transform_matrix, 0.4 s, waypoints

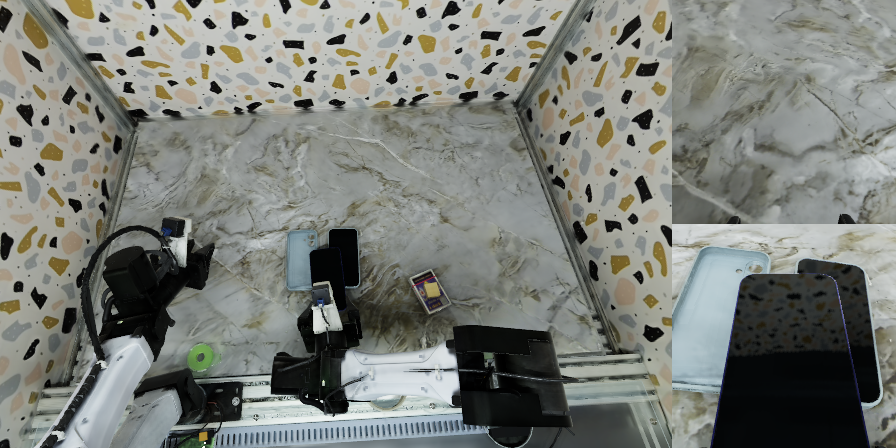R 167 21 57, 85 0 -53, 7 -99 10, 71. L 296 291 98, 82 -24 -52, -27 -96 1, 41. Camera -8 10 775, 45 -1 -89, -5 -100 -1
right matrix: 0.525 0.066 0.849 0.167 0.122 -0.993 0.002 0.021 0.842 0.103 -0.529 0.057; gripper: 0.071
left matrix: 0.499 -0.272 0.823 0.296 -0.133 -0.962 -0.237 0.291 0.856 0.009 -0.516 0.098; gripper: 0.041

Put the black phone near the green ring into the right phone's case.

right matrix: 0.467 -0.016 0.884 0.154 0.009 -1.000 -0.023 0.044 0.884 0.019 -0.467 0.066; gripper: 0.030
left matrix: 0.497 -0.262 0.827 0.297 -0.131 -0.965 -0.228 0.293 0.858 0.005 -0.514 0.099; gripper: 0.040
